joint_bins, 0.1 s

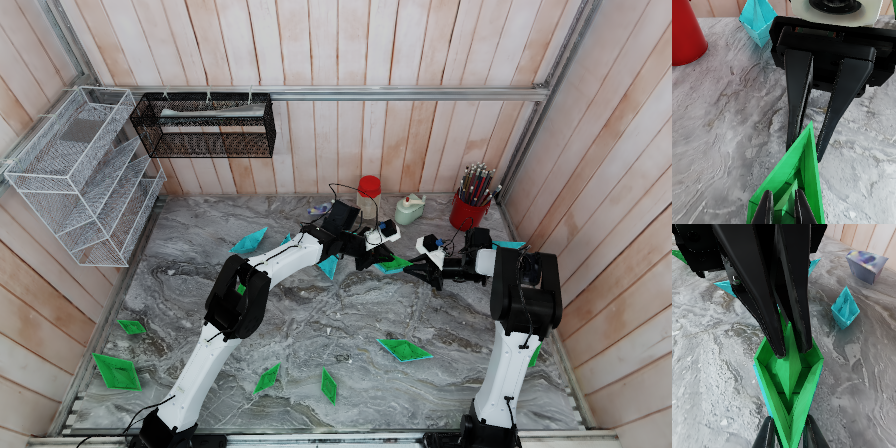R joints -10 121 70 -19 -68 -69, 421 -222 62, 28 90 -34, 95 -30 -1, 19. L joints -37 146 122 -18 41 32, 438 -167 88, 4 -86 -50, -100 -3 -2, 9. Camera -141 -28 901, 65 0 -76, -1 -100 -1

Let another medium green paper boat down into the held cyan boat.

128 128 128 128 128 128 45 128 128 130 126 128 128 55
